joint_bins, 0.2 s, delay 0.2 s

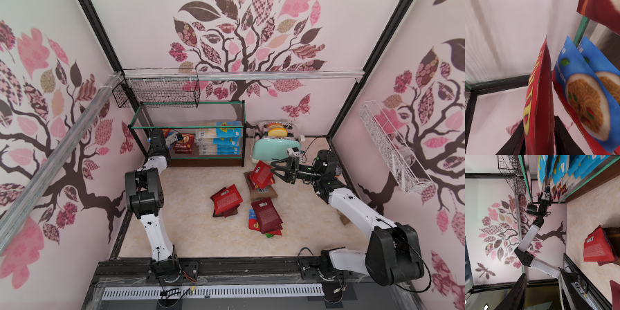R joints 9 75 46 17 -64 79, 312 -107 276, 30 95 -9, -3 -8 -100, 39. L joints 10 119 84 18 -15 89, 591 452 185, 86 42 -29, -28 -7 -96, 28. Camera -123 61 883, 64 0 -77, -2 -100 -1

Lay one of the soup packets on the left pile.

128 128 128 128 128 128 106 128 128 128 128 128 128 70
